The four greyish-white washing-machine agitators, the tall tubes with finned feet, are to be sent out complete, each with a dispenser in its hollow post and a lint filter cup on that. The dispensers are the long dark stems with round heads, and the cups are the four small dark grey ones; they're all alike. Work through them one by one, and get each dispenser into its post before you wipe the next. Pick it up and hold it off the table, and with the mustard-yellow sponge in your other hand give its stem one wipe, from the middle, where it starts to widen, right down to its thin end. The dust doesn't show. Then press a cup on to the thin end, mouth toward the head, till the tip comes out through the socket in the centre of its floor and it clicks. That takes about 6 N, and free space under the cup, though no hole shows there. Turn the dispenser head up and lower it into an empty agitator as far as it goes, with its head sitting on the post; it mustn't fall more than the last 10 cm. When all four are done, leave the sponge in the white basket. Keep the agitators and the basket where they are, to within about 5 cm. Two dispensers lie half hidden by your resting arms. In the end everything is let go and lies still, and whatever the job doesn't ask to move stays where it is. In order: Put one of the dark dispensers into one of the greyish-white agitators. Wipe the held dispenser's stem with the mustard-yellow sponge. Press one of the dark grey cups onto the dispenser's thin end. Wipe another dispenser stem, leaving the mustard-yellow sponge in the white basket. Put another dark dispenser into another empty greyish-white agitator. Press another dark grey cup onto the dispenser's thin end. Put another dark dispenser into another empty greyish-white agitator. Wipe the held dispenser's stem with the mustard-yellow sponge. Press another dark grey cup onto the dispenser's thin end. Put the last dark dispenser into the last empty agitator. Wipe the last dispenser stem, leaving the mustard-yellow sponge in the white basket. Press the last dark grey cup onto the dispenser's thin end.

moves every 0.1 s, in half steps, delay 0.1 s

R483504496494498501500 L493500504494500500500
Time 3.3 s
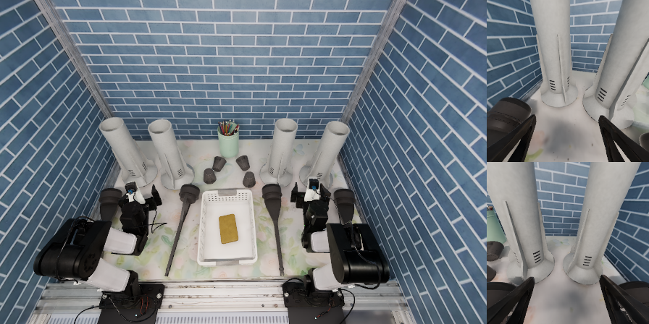C551 R572684372516515598598485487093 L398692367473515595596500527092

R466506494488496503500 L483502508490500500500
R443510487481492505500 L476500512484500500500
R432510484477492506500 L469498516482500500500
R417518481468492506500 L468502512475504500500
R408526477460490506500 L467510508469506499500
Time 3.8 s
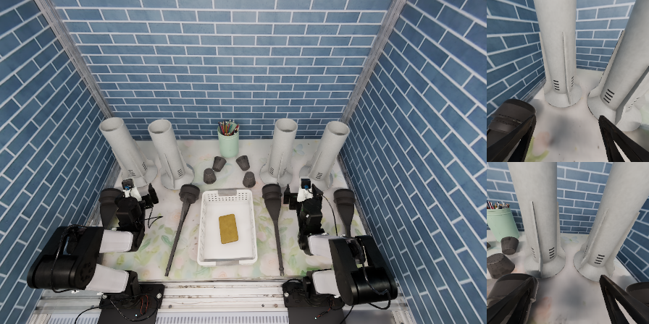C551 R559683370506523597599486497093 L393691368471522593596502529092

R398528472454490505500 L464516503460508497500
R397528466451492504500 L463518501456510497500
R391526461449492502500 L460520497449510494500
R390524455449492500500 L460524496444512491500
R387520450450494498500 L459522492439512488500
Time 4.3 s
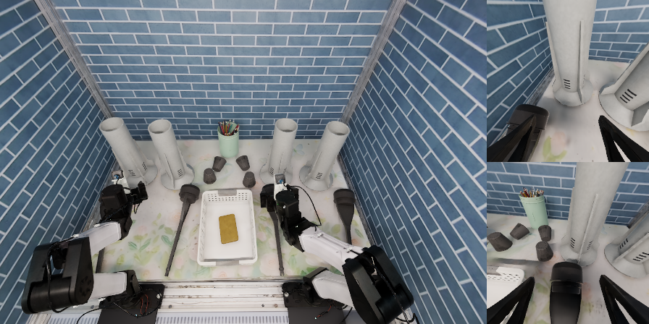C551 R531683367489544589598492516093 L383690371473543586596506527092

R384522446450494496500 L458520488437510487500
R384532438447496493500 L461522483433510486500
R389534433444498491500 L463528474430508484500
R403542425441502488500 L465528465432508484500
R416548418437506487500 L467524459434506483500
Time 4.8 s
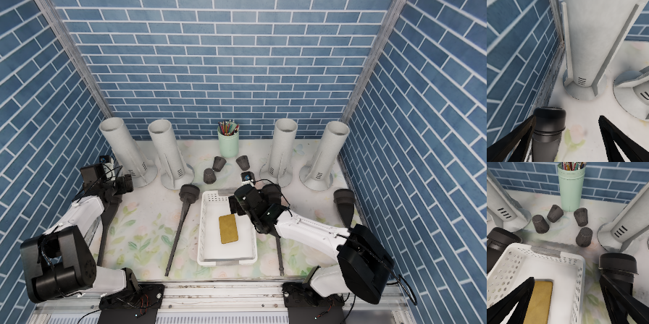C551 R500684358480568570596498529093 L371687373477570568597509523092

R443562413434510481500 L470522454436506483500
R461570411431512480500 L474518453439506480500
R488580418433516478500 L477522450441506479500
R502584425437518479500 L479526450446506480500
R513586445448516482500 L485544456452506481500
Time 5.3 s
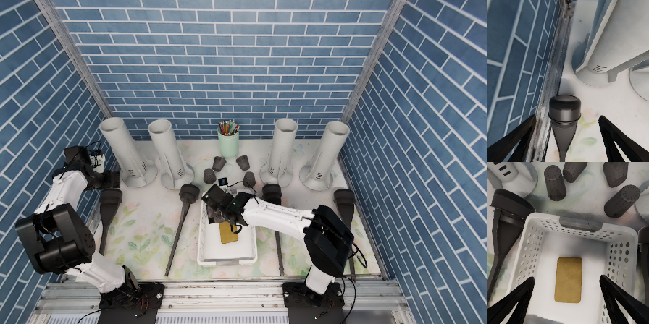C551 R488696348489590541597501525093 L362688370484589543598508519092

R515586461461514485500 L489556464459506483500
R515558476475510490500 L497546472472504486500
R511530485486506493500 L503526479484502492500
R512510489491504496500 L502504485493502496500
R513504493495504495500 L500498490
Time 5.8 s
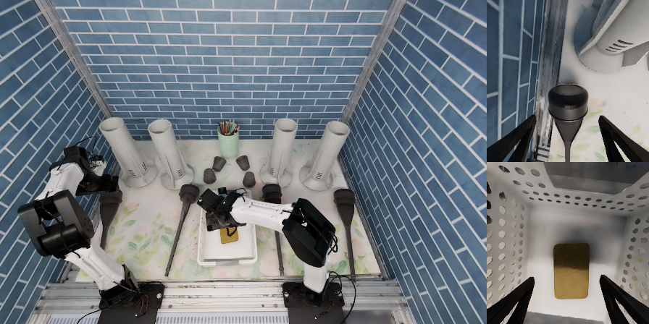C551 R488707343494596528598500521093 L361695367491595528599505516092

R513504493495504495500 L500496492
R515504494496504493500 L500496492
R513502495497504495500 L500496494
R510502498 L499496496
R506500500
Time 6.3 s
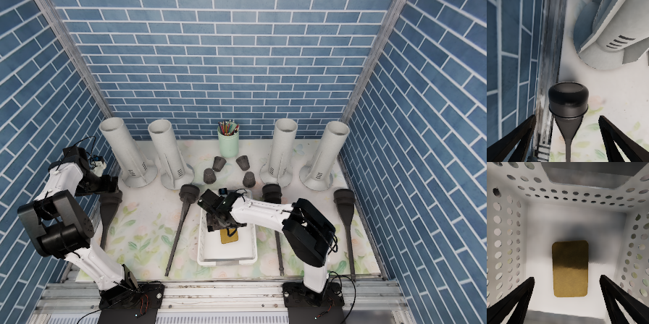C551 R489707342495596526598499520093 L361695365492596527599504515092

hold
hold
hold
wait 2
R501518504 L499516504500500498500
R502532508 L498534509
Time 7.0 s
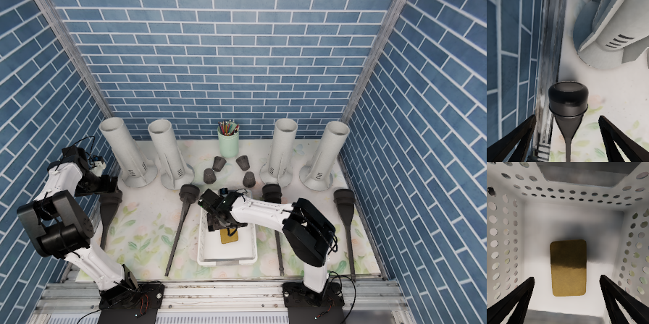C551 R489707342496597526598499519093 L361695365492596527599504515092

R503548512 L495550512
R505556511 L495564514
R502542508 L498556507
R498532509 L499552504
R494526508503494503500 L498546507
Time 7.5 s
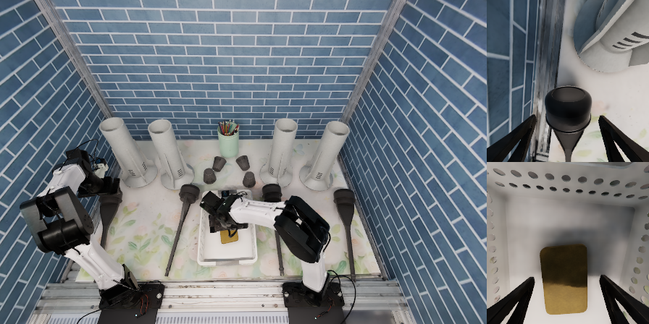C551 R490715344498597525598498517093 L360701368493596527599503515092

R498528507502494501500 L500548506
R501528504 L500546502497500497500
R500520502 L502544500
R500514500 L502540500
R501510498 L502542500
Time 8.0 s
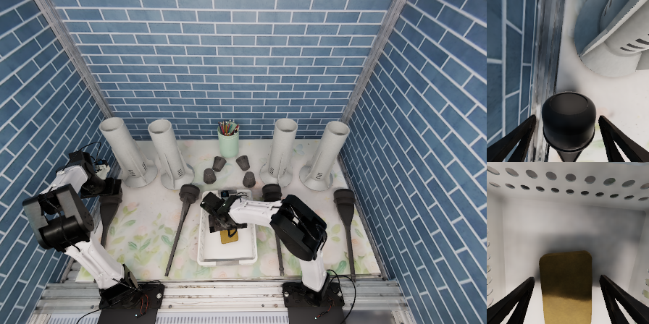C551 R489717346497596526598498518093 L359705369493596528599503515092

R503510497 L501544498
R505510495 L503542497
R505510495 L503536495
R503508495 L505530495
R500504498 L504526493
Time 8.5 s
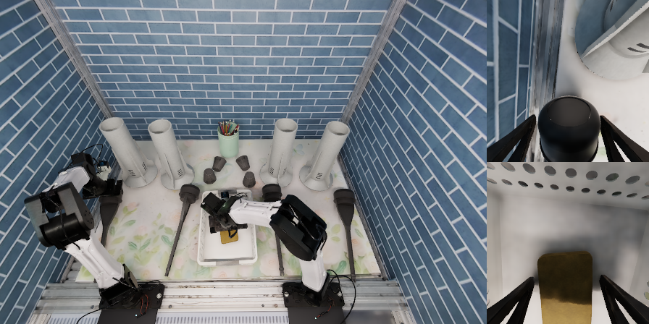C551 R490719345497597526598498519093 L359708370493596528599503515092

L506526492
L506526490
L506526490495498497500
L506522492
L503514497
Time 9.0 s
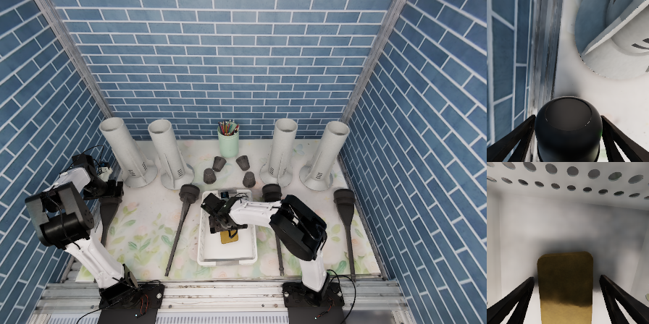C551 R490719345497596526598498520093 L359710369494596527599502515092

L500504500
hold
hold
hold
hold
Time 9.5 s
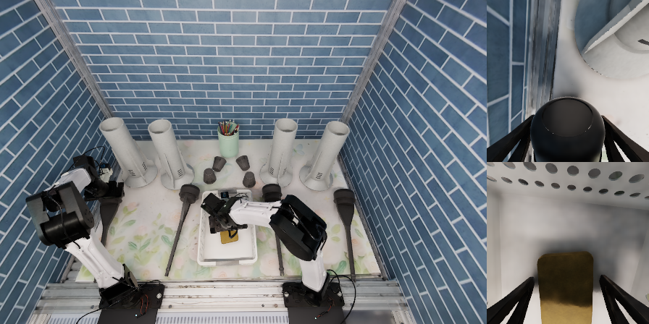C551 R490719345496596526598498520093 L359711369494596527599502515092

R502500500500500500460 L502500500500500500460
R502500500500502500460 L502500500500500500460
R500500500500502500460 L502500500500500500460
R500500500500500500460 L502500500498500500460
R502500500500500500460 L502500500500500500460
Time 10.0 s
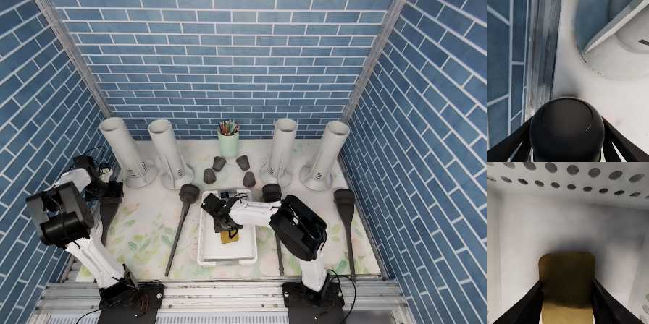C551 R490719345496596526598498520059 L359711369494596527599502516086

R502500500500500500460
L500468498
L500436498
L504384501502502500490
L506336507509502502490
L538314511527506502490
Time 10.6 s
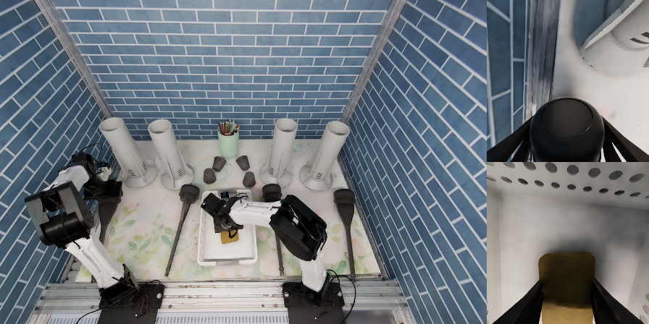C551 R490719345496596526598498520059 L359703369495597524599501516086

L573314503543510498490
L608336494553514491490
L625360496558518486490
R498466500 L628380499562520483490
R499432502 L624380510566522482490
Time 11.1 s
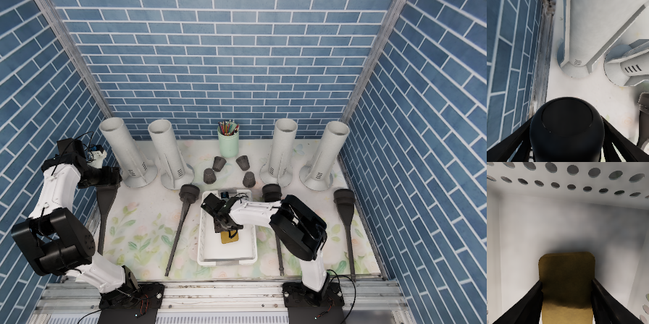C551 R490719345496596526598498520059 L376676367501587550599494509086

R498378507502498501490 L623372521571524480490
R495330512506496507490 L624362527575524479490
R509300520515486513490 L627354532574524475490
R530296521520476514490 L630348534571524470490
R539310523525466510490 L627338539566524465490
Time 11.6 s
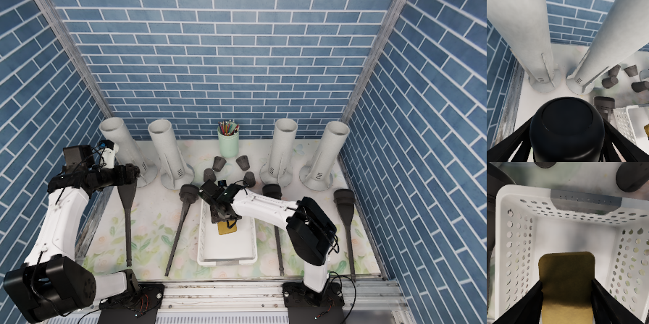C551 R489693348490595531597502524059 L401659368520563575597480491086

R526318529529458509490 L626334541563524462490
R500318527534456512490 L624328542557522457490
R485314524535456516490 L623318540555522456490
R482308517538456519490 L623302540554520452490
R485302514538458521490 L621294540553520450490
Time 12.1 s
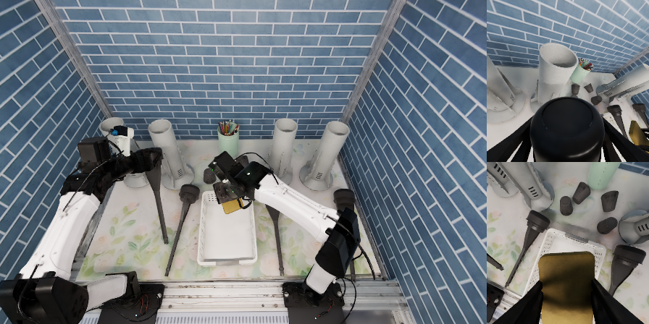C551 R488660355473586544588504546059 L426640375543538582587460472086

R496304507541460523490 L620300536549520447490
R500306502543462522490 L619306530544520446490
R503328497542466520490 L609312523543518448490
R503344497542468520490 L600316514543516450490
R493386506535474518490 L578330506542512455490
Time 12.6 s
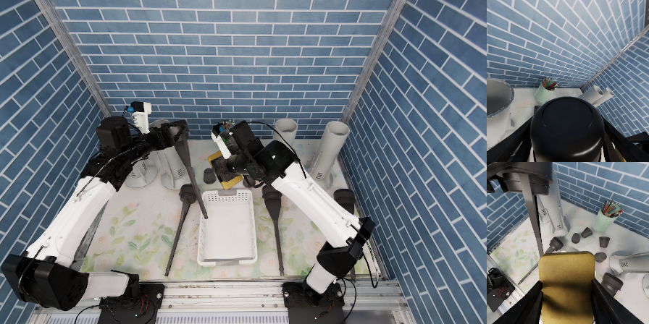C551 R486628357453570554577501564059 L451620383562512578567441455086

R483418516531480515490 L562340499541508457490
R471448526524486515490 L532366494537502468490
R463464532520490514490 L510388491534498477490
R460482539515494513490 L495402487530496486490
R459498541513496509490 L491412488528496489490
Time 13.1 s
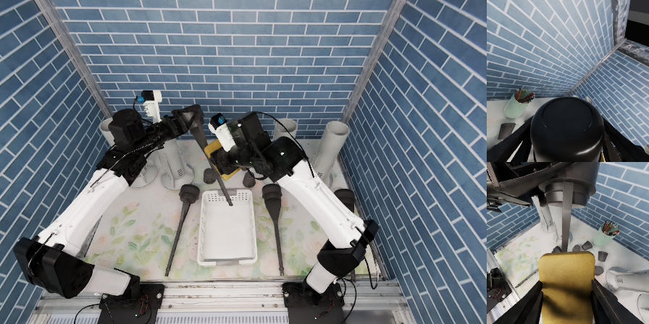C551 R483623360447563556571497570059 L460610385566497575556435449086

R460502539511498510490 L493416487527498491490
R464494536511498510490 L493420487527498491490
R474480527511498512490 L493428487525498494490
R480472519511498512490 L495448489517498496490
R485476514508498508490 L499462488514500497490
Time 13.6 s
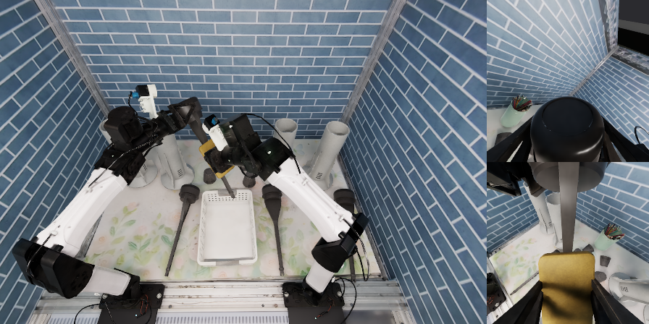C551 R479627364446562557571497570059 L459603385564490576556438445086

R486482512506498507490 L500474490510502498490
R488484509506498507490 L501484489506502499490
R488484509506498507490 L502488491
R490486509505498505490 L502492491
R489488507503498505490 L502496491
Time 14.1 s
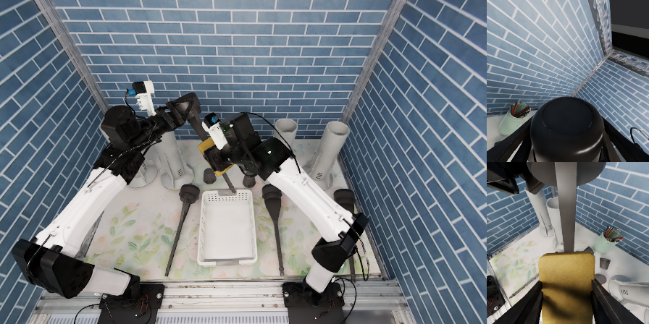C551 R479626365445560558571497570059 L459600385563486577556440443086

R491490504 L504498491
R493490504 L506498490
R494490501 L506498490
R494490501 L506498490
R494490501 L506500490
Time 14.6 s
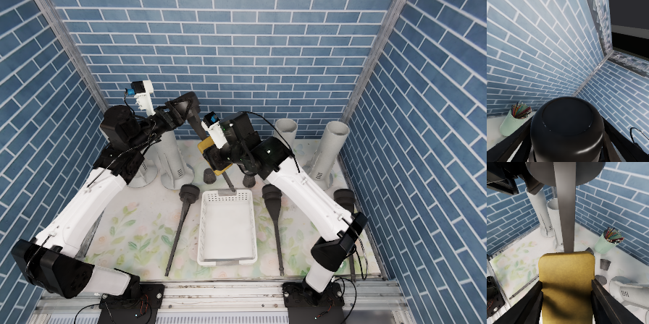C551 R478625365445560558571497571059 L458600385562485577557440443086

R497492503 L506500492
R497494503 L509502494498506499490
R497496505 L509506496496506499490
R497496503 L509506496496506499490
R504514499501500498490 L509506496496506499490
R511532495502500493490 L509506496496506499490
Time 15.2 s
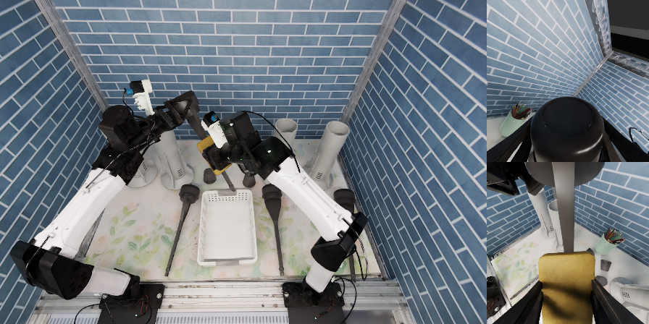C551 R478625365444559558570497571059 L458599385562485577557441443086

R519550487502500493490 L509506496496506499490
R528564481500500492490 L511504495498506499490
R536576472496502491490 L511498493500506498490
R542586469493502487490 L507494496
R545596464488504484490 L500490500
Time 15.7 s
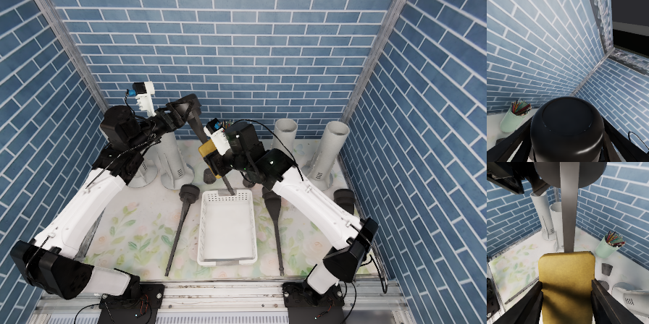C551 R479629363440552561569496572059 L460601384565488575555440443086

R547606464485504481490 L494490501
R550612461483504480490 L493490504503496497490
R553618458482504478490 L491490504503496497490
R555624456480504476490 L489490507503494497490
R554626454478504477490 L491490506503494497490
